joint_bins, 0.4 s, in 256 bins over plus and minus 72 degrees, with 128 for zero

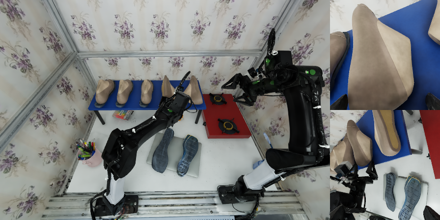R joints -6 96 129 -90 -30 31, 339 -247 388, 52 47 -71, -24 -72 -65, 94. L joints -45 113 96 -19 -38 -3, 455 -1 230, 89 0 -46, -17 -93 -33, 94. Camera -74 83 789, 64 -6 -76, -8 -100 1

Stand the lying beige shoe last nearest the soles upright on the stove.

128 128 128 128 128 128 254 128 128 128 129 128 129 254
